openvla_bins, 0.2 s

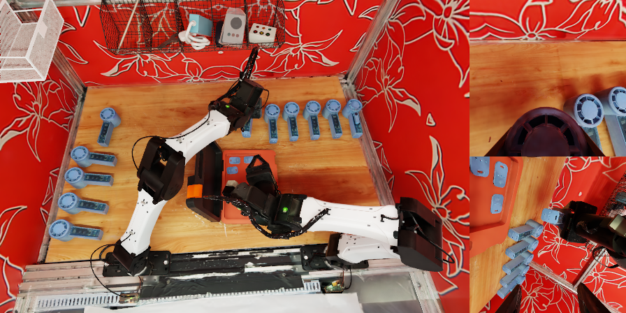R 75 26 789, -2 -66 75, -36 -70 -62, 54. L 52 -186 954, 20 -35 91, 98 3 -20, 58. Camera 888, 0 -47 -88

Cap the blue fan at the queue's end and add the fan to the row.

128 127 127 128 128 128 144 129 131 130 127 128 130 47
